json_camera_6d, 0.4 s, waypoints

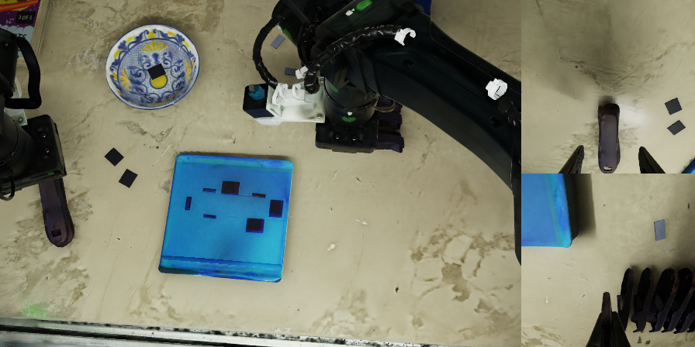R 100 -50 847, 4 30 95, 12 -95 30, 7. L -269 0 845, 3 26 97, 96 -28 4, 48. Camera 860, -4 -31 -95
{"right": {"position": [0.100, -0.050, 0.847], "rotation": [-0.992, -0.100, 0.077, 0.118, -0.947, 0.298], "gripper": 0.007}, "left": {"position": [-0.269, 0.000, 0.845], "rotation": [-0.284, -0.924, 0.255, 0.958, -0.283, 0.043], "gripper": 0.048}}

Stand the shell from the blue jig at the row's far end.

{"right": {"position": [0.100, -0.050, 0.847], "rotation": [-0.992, -0.101, 0.077, 0.120, -0.947, 0.298], "gripper": 0.000}, "left": {"position": [-0.268, 0.013, 0.849], "rotation": [-0.278, -0.912, 0.303, 0.960, -0.275, 0.052], "gripper": 0.048}}
